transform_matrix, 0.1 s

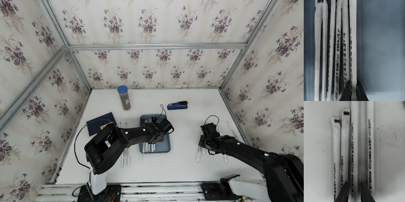R 246 -286 14, 38 -17 -91, -41 -91 0, 16. L 291 34 22, 40 2 -92, 2 -100 -1, 7. Camera -60 51 789, 65 -1 -76, -2 -100 0
right matrix: 0.831 -0.406 0.380 0.246 -0.368 -0.914 -0.172 -0.286 0.417 0.003 -0.909 0.014; gripper: 0.016
left matrix: 0.916 0.017 0.401 0.291 0.011 -1.000 0.016 0.034 0.401 -0.010 -0.916 0.022; gripper: 0.007

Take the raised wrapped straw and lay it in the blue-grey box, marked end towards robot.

right gripper: 0.017
left matrix: 0.916 0.017 0.402 0.291 0.011 -1.000 0.016 0.034 0.402 -0.011 -0.916 0.022; gripper: 0.006
